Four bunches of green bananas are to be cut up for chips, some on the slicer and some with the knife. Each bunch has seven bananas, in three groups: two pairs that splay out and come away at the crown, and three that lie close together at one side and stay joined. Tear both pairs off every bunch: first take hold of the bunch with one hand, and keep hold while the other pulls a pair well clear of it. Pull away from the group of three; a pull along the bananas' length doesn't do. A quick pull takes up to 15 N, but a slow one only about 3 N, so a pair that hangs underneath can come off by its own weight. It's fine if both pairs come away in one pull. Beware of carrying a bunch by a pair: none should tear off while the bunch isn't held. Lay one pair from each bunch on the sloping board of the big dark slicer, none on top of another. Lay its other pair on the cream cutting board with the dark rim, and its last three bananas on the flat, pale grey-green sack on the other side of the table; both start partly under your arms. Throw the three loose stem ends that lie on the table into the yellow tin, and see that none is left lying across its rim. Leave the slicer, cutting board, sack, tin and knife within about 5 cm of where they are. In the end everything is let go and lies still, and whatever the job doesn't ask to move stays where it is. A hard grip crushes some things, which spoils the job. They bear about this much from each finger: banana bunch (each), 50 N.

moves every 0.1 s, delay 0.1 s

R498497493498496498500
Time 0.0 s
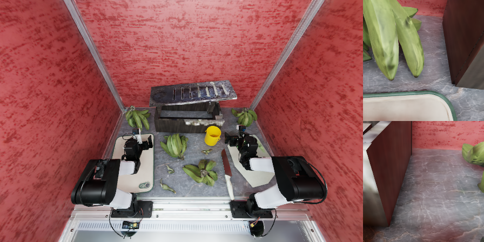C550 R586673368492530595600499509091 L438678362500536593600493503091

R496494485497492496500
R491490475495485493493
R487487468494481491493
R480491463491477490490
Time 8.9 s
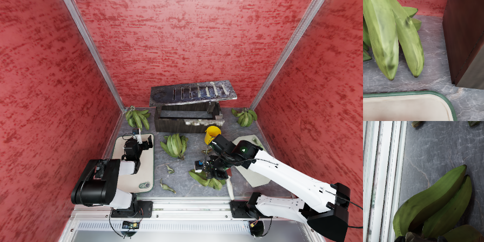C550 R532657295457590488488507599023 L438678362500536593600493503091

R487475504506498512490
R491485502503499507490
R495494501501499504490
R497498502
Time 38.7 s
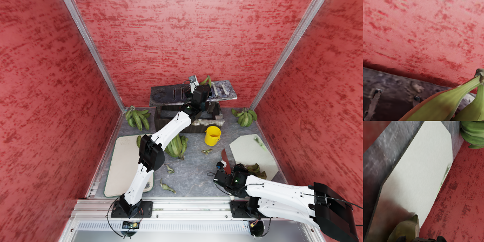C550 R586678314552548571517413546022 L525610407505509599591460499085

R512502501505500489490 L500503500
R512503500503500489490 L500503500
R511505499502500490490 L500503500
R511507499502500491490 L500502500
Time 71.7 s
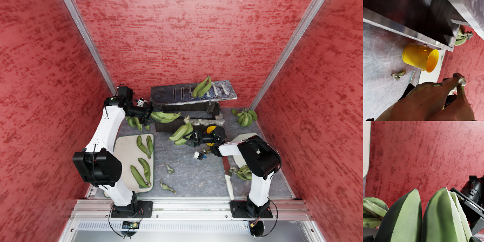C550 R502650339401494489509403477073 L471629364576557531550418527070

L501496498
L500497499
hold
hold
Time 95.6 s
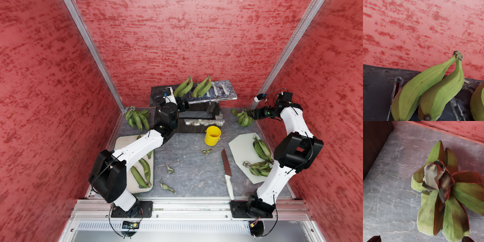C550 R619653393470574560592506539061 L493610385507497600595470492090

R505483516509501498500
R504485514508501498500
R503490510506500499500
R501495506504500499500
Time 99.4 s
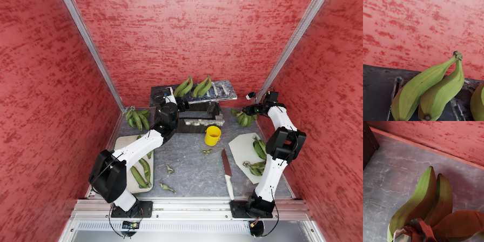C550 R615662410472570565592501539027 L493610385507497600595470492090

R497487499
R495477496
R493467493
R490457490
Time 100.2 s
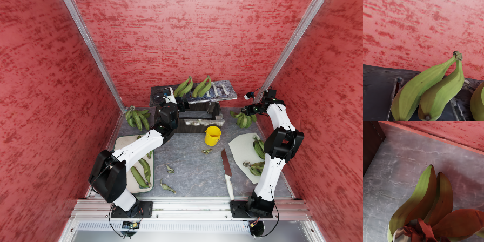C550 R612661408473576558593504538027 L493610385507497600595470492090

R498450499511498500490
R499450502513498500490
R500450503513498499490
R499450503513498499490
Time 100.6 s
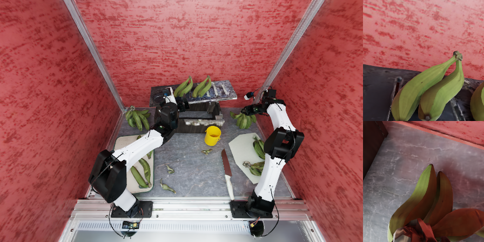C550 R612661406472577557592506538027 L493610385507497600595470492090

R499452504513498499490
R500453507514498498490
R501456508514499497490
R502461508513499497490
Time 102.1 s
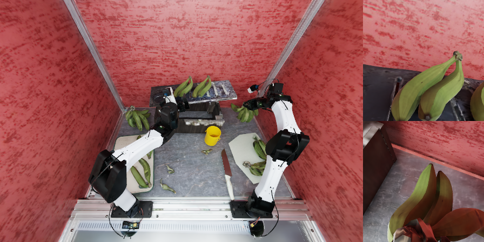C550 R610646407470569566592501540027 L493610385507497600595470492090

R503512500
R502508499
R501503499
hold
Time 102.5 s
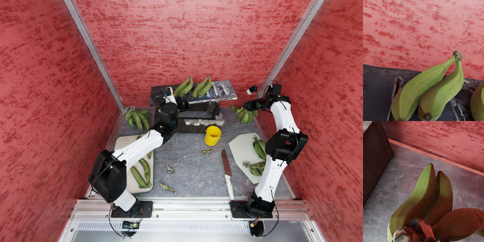C550 R610649408471571564592502540027 L493610385507497600595470492090

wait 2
R497493487499497499490 L501504497496502499500
R493487475498494497490 L503507493492504498500
R490481463497491495490 L504511489487506497493
R487468452497490494490 L504509486485507497493
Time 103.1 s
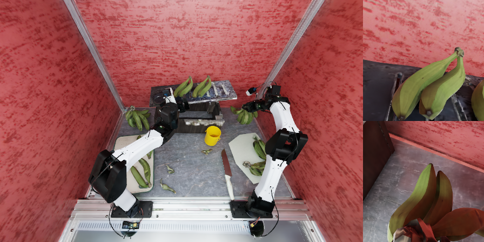C550 R610652406470573562591501542027 L494613385508501600595469492088

R486454445498489494490 L504505483484507496495
R485445443500489494490 L505502482484507495494
R484447442501489494490 L506504481484508495495
R483457440499489495490 L506508481483508495500
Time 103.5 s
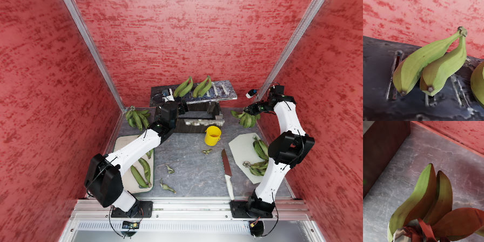C550 R608646395470577556586497551027 L494616382513515598593464493080

R485473449496491497490 L505508484486507496500
R484481449494491498490 L505507483486507496495
R483484448493490498490 L504506482485507496495
R481482442493489498490 L504504480484507495500
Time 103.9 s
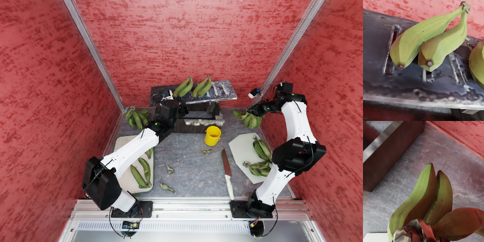C550 R606637386469578555581491557027 L496619379519526595591459493076

R483480448495491499490 L502499483488505496500
R480477446496491499490 L502501481488505496495
R477478445497490499490 L502504480486506496495
R474480441496489499490 L502505479484506496500
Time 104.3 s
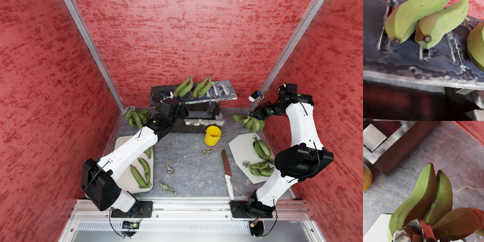C550 R603633374468580550575489565027 L498622375526539588589455494071

R477486449494491500490 L502501482488505496500
R471488450494489500490 L501502482487505496495
R467491451494488500490 L500505481486505496495
R462492448494486500490 L500505480484506496500
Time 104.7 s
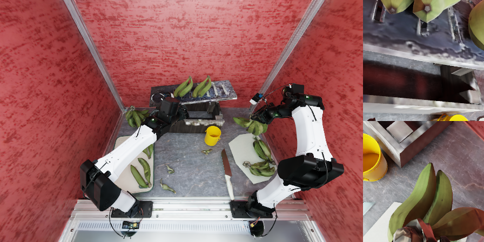C550 R599628364467581548569486571027 L500625370532549581587450496066

R467493454494488501490 L499503484487504497500
R465494455494488502490 L500505483486505497500
R462496457494487502490 L501510482485505497500
R456498456494485502490 L502513481482506497500
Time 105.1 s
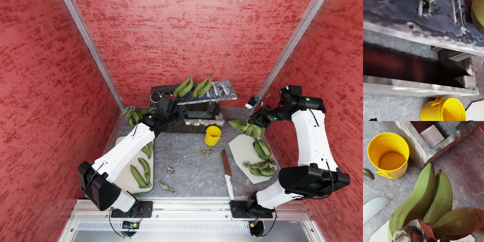C550 R591626356464582545561484578027 L500625367537556575585447498065

R464498461493488503490 L502512484485505498500
R462498462493488503490 L502513484484505498493
R461499463493488503490 L503516483483505498493
R456501462493486503490 L503518482481505497494
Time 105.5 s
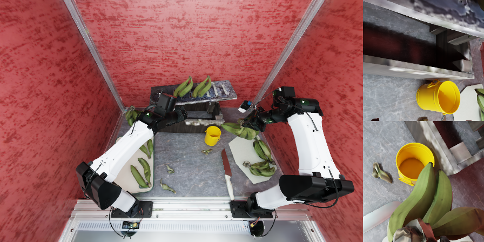C550 R580624349459582540550484585027 L501626363542562566583444500062

R465502465493489503490 L502515485484504498500
R465502464493489503490 L502515483484505498500
R465502463492488503490 L503514482483505498500
R461502462492487503490 L503514481481506497500
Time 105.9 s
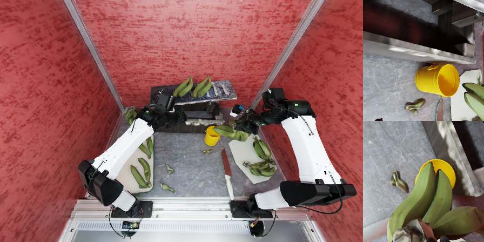C550 R568624343453582533537484592027 L502629359547570554581441505057

R469502466492490503490 L502513484484504498500
R469503464491489503490 L502514483483505498500
R468504463490489503490 L503514480482505498500
R463505460490487502490 L504514479481506497500
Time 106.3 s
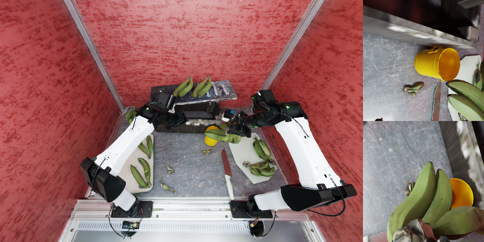C550 R558624338449582527525484596027 L503631355551574544579440509057

R471504464490490502490 L502512482484504498500
R472505463490490503490 L502513481483505498500
R472505463490490503490 L502512481482505497500
R468508461489488502490 L503512480480506497500
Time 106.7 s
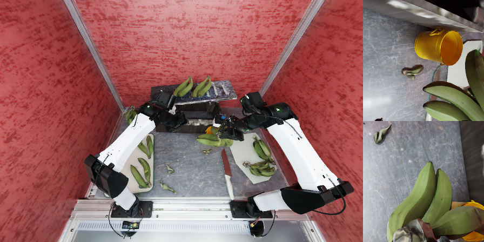C550 R547625332445582517511487598027 L505634352555577532578439514057

R474505466490490502490 L502511482483504498500
R473506466490489502490 L502511480483505498500
R472509466489489503490 L502511478482505497500
R467513465489487502490 L503511478480506497500
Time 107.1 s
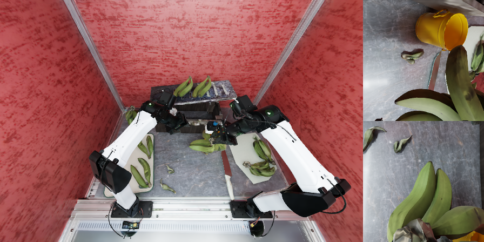C550 R537626325443581509498488599027 L506636348558579519577439519057

R474512468489490502490 L502509482483505497500
R474512469488490502490 L502509482483505497500
R475513471487491502490 L502509481483505497500
R475514473488491501490 L502507481484505497500
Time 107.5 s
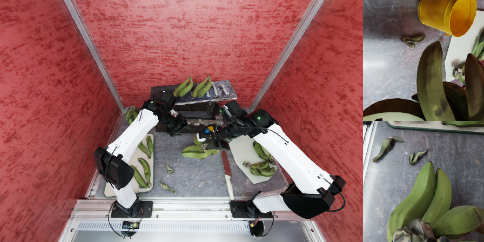C550 R528628318441580500486489598027 L507639345561579507576439524057

R476514474488491501490 L502507483485505498500
R479513475487492500490 L501506484486505498500
R484511477487494500490 L501505486488504498500
R488510479488495500490 L500505487489504498500
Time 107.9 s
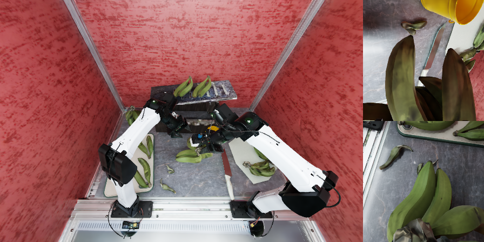C550 R520631314440580493476490597027 L508640342564577496575440529057

R491509480488496500490 L499504487490503499500
R492508480488496500490 L499504489490503499500
R492509480488496499490 L499503490490503499500
R492509479488495499490 L499503490491503499500
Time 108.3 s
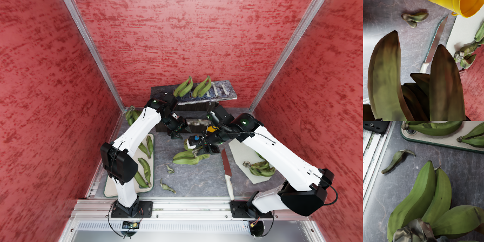C550 R517632313440579491473490596027 L509641340564576491575440530057

R492509479488495499490 L499504489491502499500
R495508481488497499490 L499503489492502499500
R498507482488498499490 L499503491492502500500
R500506483488498499490 L498503491493501500500
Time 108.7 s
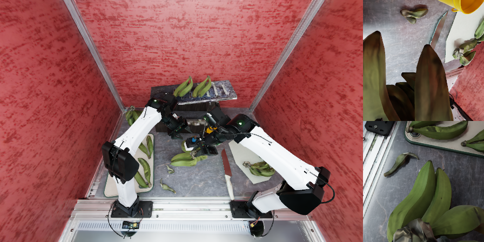C550 R515633311440579489470490595027 L509641340565575488574440531057

R501506483488498499490 L498503492493501500500
R501506483488498499490 L498503492494501500500
R501506483488498499490 L498503493494501500500
R501505484489499498490 L499503495496501500500
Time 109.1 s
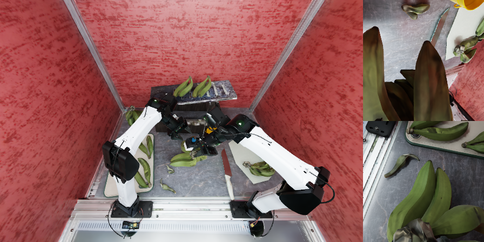C550 R514633311439579489470491595027 L509641339565575486574441532057

R502504487491499498490 L499502497
R503503489493499498490
R503501493495500499490
R502501496
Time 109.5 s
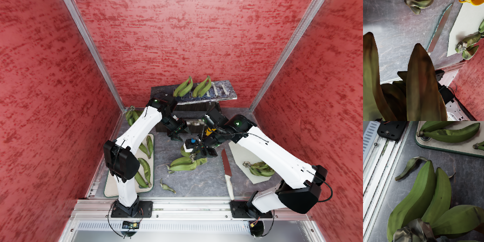C550 R514634308440578482469499595027 L509642338565574483574442534057

R501500498
hold
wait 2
L508507501
L516515501
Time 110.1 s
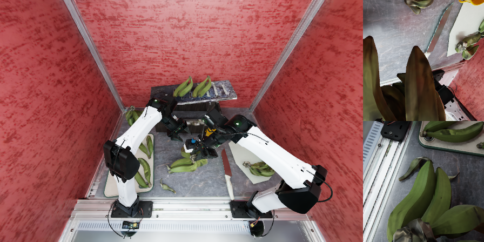C550 R515634307441578480469501595027 L509642338565574482574442534057

L523524498499499501500
L528530495498499501500
L527529495498499501500
L524526497499499501500
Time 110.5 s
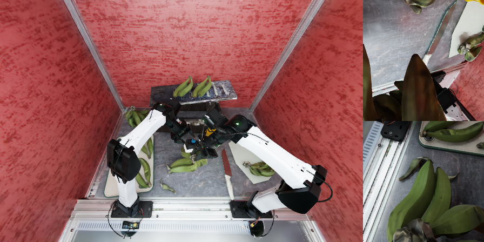C550 R515634307441578480469501595027 L514648336565574480575443534057

L518521500499499502500
L515520499
L509515500499499502493
L505512500499499502493
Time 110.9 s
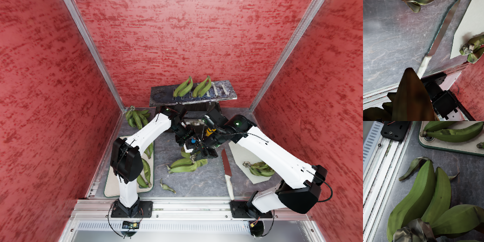C550 R515634307441578480469501595027 L519654335565573479575444534055

L503508502500499502486
L502507501500499502486
L502506501500499502486
L503504501501499501486
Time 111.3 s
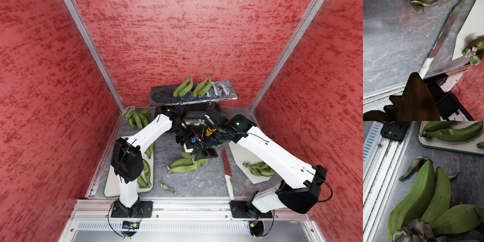C550 R515634307441578480470501595027 L519655334564574478576445535037

L504503502501499500486
L504503502501499500486
L503502503501499500486
R499499501 L502501503501499500493
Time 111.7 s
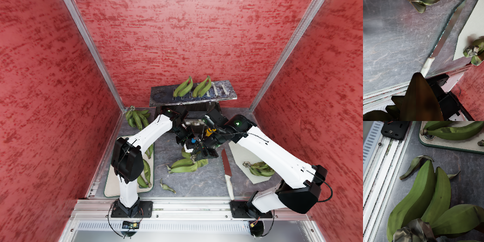C550 R515635307441578480470502595027 L520656334563574478576446536033

R498498501 L501501503501499500493
R498498500 L495500508501499500493
R498498500 L489499514
R498498500 L482498520
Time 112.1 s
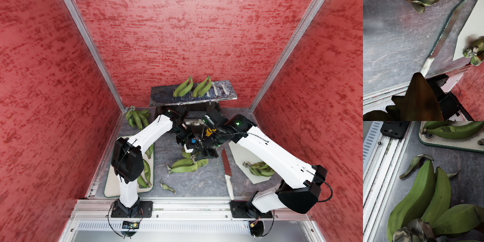C550 R515635307442579480470502595027 L520656334564574478576445535033

R498498500 L478497524
R499499498 L475497525
R501500493 L477499521
R503502490497497498490 L478501519500498503490
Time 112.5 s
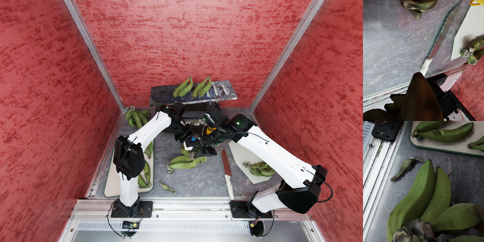C550 R514634310439578484471497596027 L517654338565572477575444535033

R503502490496499497490 L481500518502500503490
R504502495496501497490 L485493511
R506503505499504497490 L488485502501503498490
R505502509501504497490 L488483497500503498490
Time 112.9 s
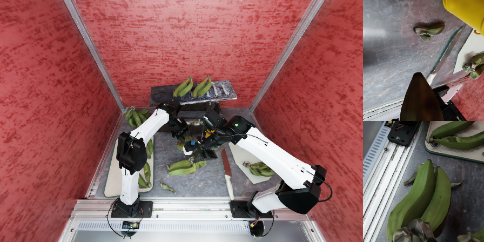C550 R513634304440576477465501594027 L513658347562576481576446536033

R504502510502504498490 L488484496498502498490
R503502508503503498490 L488484497497502498490
R502502507502503498490 L489486496497502498490
R501501505502502498490 L491487494497502498490
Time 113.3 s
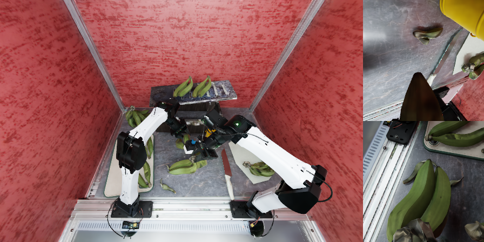C550 R514634305440577477467502594027 L511657348563576483576445535033

R501501504 L493487491496502498490
R500500503 L494487490497502498490
R500500502 L495487490497502498490
L495487490497502498490
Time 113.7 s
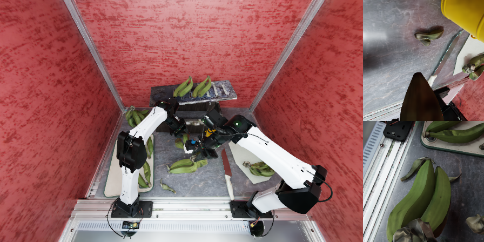C550 R515634306441578479468501595027 L510657349562576483576445535033

L495487490497502498490
L496487491497502498490
L497489492497501498490
L499492492497501498490
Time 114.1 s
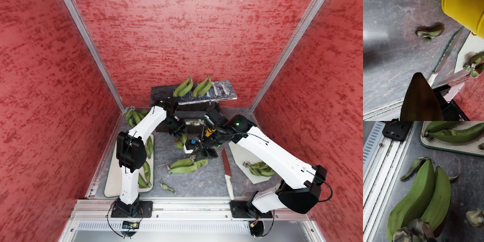C550 R515634306441578480468501595027 L509656349562576482577445534033

L500495493
L500496496
L500497498
L501497500
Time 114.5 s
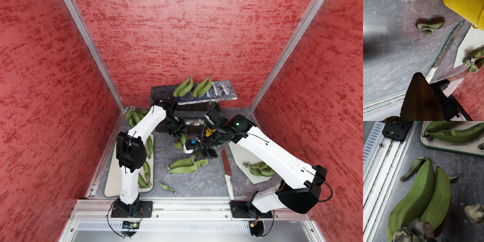C550 R515634306441578480468501595027 L508655347563575479576446535033

L500498501
L500498501
L500498501
L500498501
L500498501
L500498501
L500498501
L500498501
L500498501
hold
R506492501501502503490 L487501504503499503490
R513483502502504505490 L474504507506499506490
R519474502503506508490 L461508509508498509490
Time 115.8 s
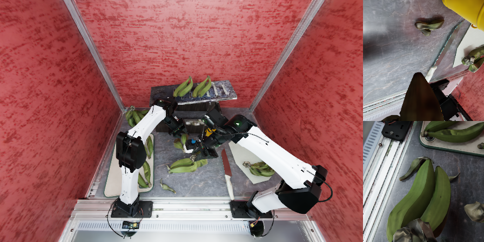C550 R515634307441578481470500595027 L508654347563575480576445535033

R523466497504506510490 L452513507509499512490
R522465493504505511490 L452517505508500513490
R521465490502504511490 L453519505508501513490
R520466490501504512490 L453521505508501513490
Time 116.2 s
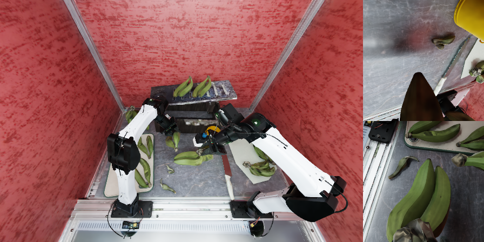C550 R522625310434575492479492597027 L495655350559580488578448533033

R520466491501505512490 L451521505508501514490
R513473491502502511490 L463517503507502511490
R511472490502502511490 L463516503507502512490
R510471491502501512490 L460517503507502512490
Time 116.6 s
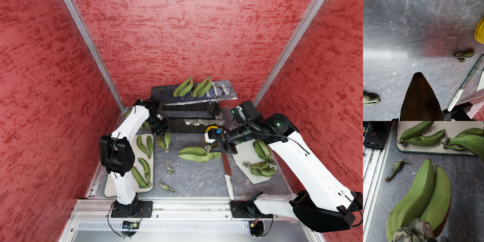C550 R529619311429570499487489599027 L483658352552585494582452532033

R512468493503502512490 L454519504507502513490
R508473493503501511490 L461517504505501512490
R506474492504500511490 L461517504506501512490
R505476491503499511490 L460518504506502513490
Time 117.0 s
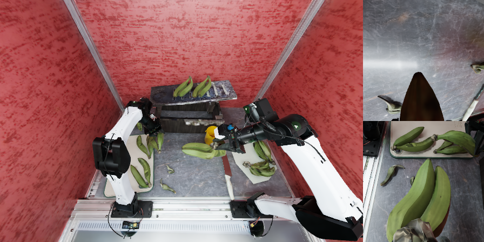C550 R534612311425566506495486599027 L471660354546589500585456530033

R506474493503500511490 L454520504507502514490
R503478494503499509490 L462516504505502512490
R499482493503497508490 L459517505505501512490
R495488492502496507490 L459517506506502513490
